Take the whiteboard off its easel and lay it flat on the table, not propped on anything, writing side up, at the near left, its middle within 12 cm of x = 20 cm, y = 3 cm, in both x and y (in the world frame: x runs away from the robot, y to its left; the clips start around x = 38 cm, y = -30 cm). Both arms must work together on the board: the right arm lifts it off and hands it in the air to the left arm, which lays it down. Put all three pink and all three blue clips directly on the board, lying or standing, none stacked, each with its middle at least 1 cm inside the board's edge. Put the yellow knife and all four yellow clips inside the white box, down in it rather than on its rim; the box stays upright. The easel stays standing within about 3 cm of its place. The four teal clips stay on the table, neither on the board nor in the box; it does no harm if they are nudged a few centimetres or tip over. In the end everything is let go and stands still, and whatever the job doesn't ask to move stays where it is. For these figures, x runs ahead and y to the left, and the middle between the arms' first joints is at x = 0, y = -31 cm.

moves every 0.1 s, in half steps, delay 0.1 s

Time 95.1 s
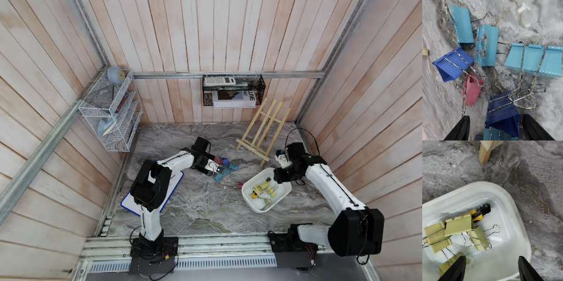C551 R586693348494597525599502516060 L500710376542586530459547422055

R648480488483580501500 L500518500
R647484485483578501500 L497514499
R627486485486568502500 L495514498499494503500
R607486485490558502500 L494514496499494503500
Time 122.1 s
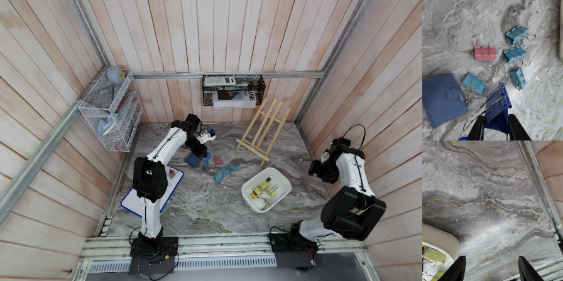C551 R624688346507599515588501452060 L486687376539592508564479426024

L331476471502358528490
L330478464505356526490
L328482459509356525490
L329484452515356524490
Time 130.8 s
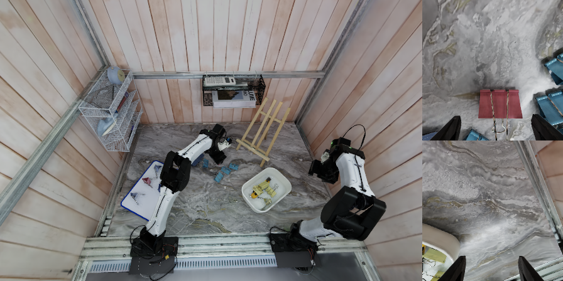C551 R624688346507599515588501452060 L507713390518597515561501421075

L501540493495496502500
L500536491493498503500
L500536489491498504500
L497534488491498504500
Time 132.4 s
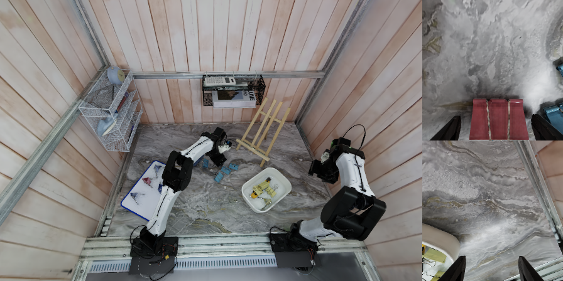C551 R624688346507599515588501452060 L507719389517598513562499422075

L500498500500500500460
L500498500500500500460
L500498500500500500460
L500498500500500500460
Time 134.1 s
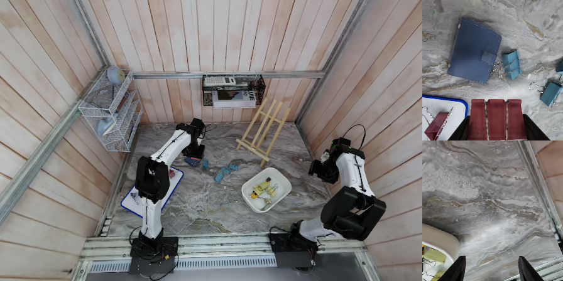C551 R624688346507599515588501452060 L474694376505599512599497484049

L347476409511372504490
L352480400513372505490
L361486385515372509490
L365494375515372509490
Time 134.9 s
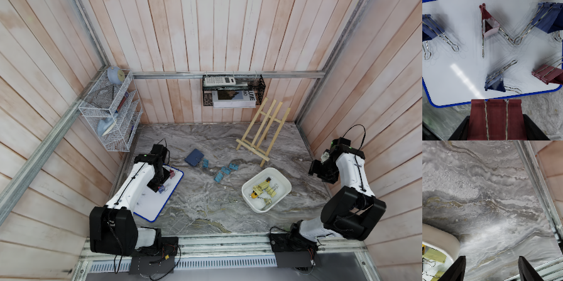C551 R624688346507599515588501452060 L435695339487599510553498585049

L449566440509438511490
L464588468507460510490
L475582489506480508490
L480566500506488508490
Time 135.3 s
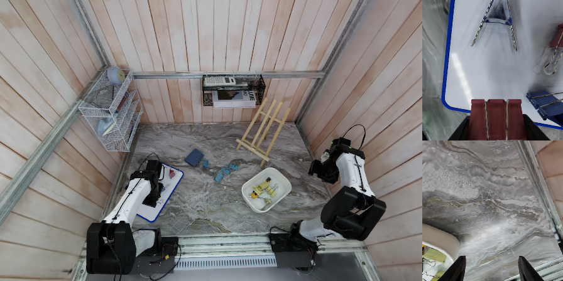C551 R624688346507599515588501452060 L428706324482598505520499598049

L482536504504494509490
L483520501501496508490
L484504498501496508526
L483500497501496508526
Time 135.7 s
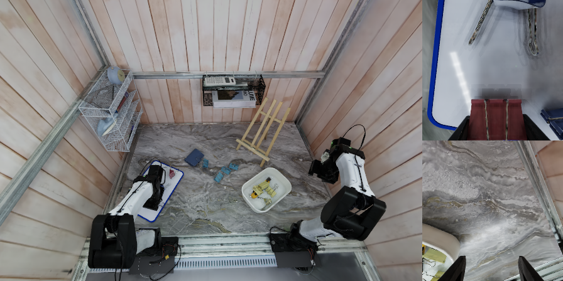C551 R624688346507599515588501452060 L428716324481598504516499599050

L484498494500496509523
L483498492500496509500
L483496492498498510500
L484498490497498508500
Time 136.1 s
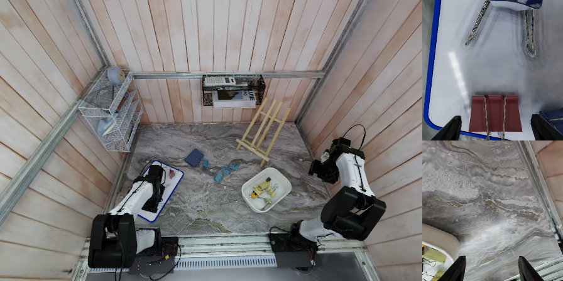C551 R624688346507599515588501452060 L427716324481598505516498599074

L487496491499498507500
L490498492
L495498494
L498496496
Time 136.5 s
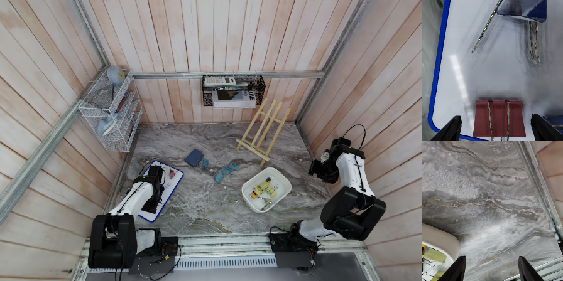C551 R624688346507599515588501452060 L426716323478597504515499599074

hold
hold
hold
hold
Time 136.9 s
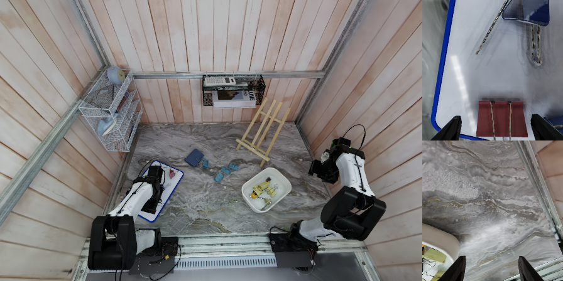C551 R624688346507599515588501452060 L425715323477597504515499599074

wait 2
L503490492496500500500
L505480482493498499500
L512442477491498500500
L515404480493498499500
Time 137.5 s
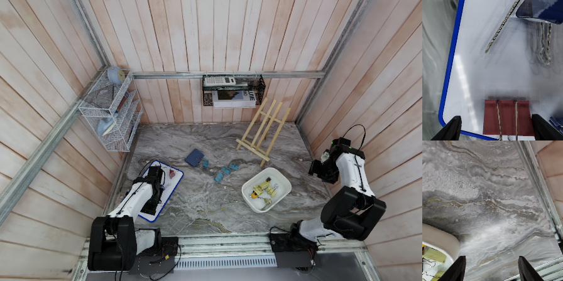C551 R624688346507599515588501452060 L426714320477597501513502599074

L522380495
L524378494497500499500
L520414495497500499500
L514446498500500500500
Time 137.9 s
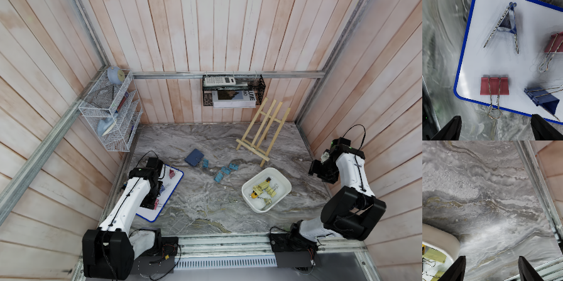C551 R624688346507599515588501452060 L429697323477597504514499599074

L506474495
L506486499
L503488503
L503488507
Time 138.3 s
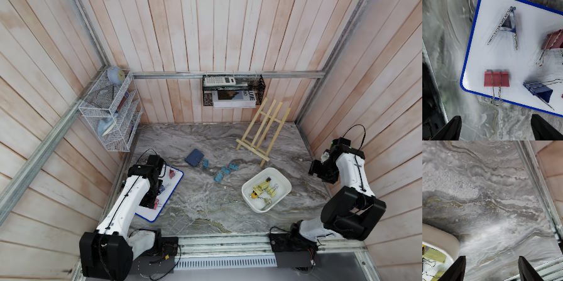C551 R624688346507599515588501452060 L430693321477597502513501599074

L501488508
L502490510
L503492507
L502496504
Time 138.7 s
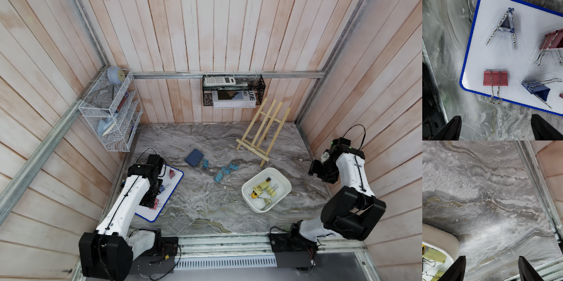C551 R624688346507599515588501452060 L430692322477597503513500599074

hold
hold
hold
hold
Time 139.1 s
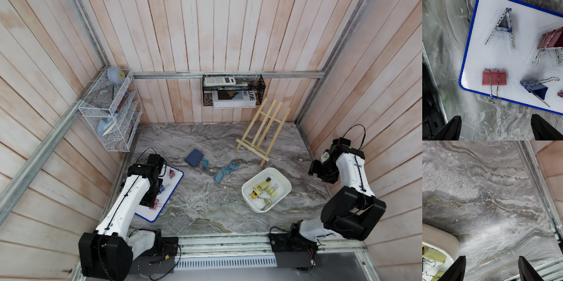C551 R624688346507599515588501452060 L430692322477597504513499599074

hold
hold
hold
hold
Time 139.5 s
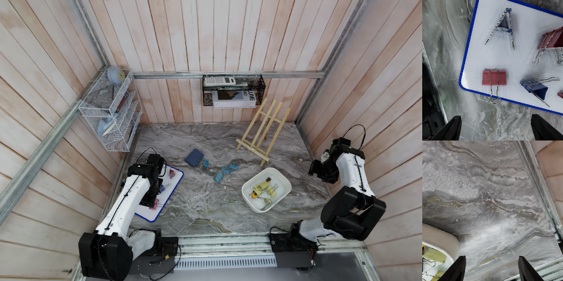C551 R624688346507599515588501452060 L430692322477597504513499599074

hold
hold
hold
hold
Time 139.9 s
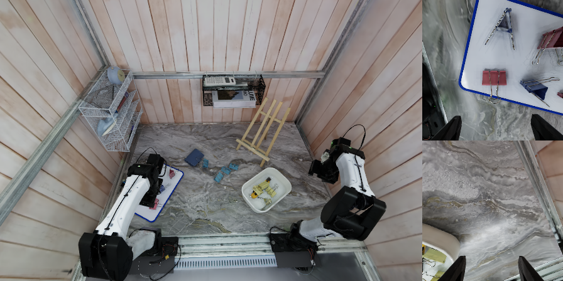C551 R624688346507599515588501452060 L430692322477597504513499599074

hold
hold
hold
hold
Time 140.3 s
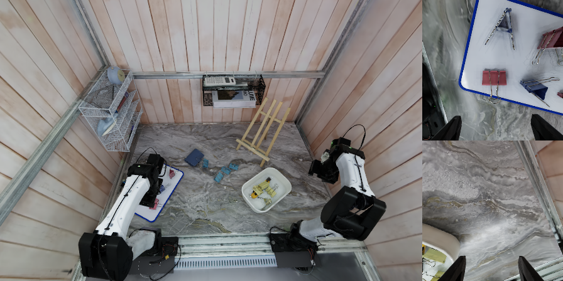C551 R624688346507599515588501452060 L430692322477597504513499599074

done
